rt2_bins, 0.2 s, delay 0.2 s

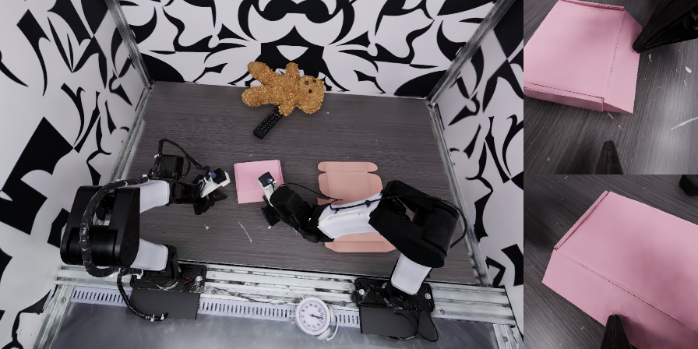R 247 54 34, 58 51 -63, 67 -75 1, 0. L 240 188 40, 27 -72 -63, -93 -37 3, 0. Camera -120 46 840, 49 3 -87, 8 -100 1

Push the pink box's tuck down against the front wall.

0 128 128 128 128 128 128 255 145 119 132 127 128 128 255
